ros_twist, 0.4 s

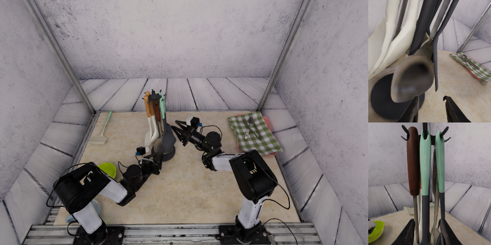R 386 -20 276, 50 83 26, 85 -52 0, 28. L 324 69 122, 87 -49 -10, -42 -82 40, 33. Camera -148 -54 891, 67 0 -74, -1 -100 0

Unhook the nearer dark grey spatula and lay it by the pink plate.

right_twist: {linear: {x: -0.001, y: 0.001, z: 0.000}, angular: {x: 0.00, y: 0.00, z: 0.00}}
right_gripper: {position: 0.028}
left_twist: {linear: {x: -0.001, y: 0.000, z: 0.001}, angular: {x: -0.01, y: -0.01, z: -0.01}}
left_gripper: {position: 0.034}
